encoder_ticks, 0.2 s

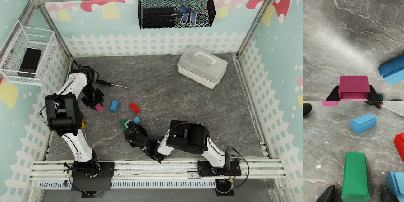R joints 76 125 48 53 33 14, 205 137 16, 72 60 -36, 65 -76 2, 55. L joints 3 107 81 -70 5 -36, 314 307 71, -11 -8 -99, 64 -76 -1, 30. Camera -165 4 948, 50 1 -86, -1 -100 -2
2910,3473,2589,2650,2426,2203,55,2078,3270,2965,1257,2104,1637,30

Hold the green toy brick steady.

2912,3477,2598,2642,2430,2213,56,2014,3237,2912,1277,2115,1576,0
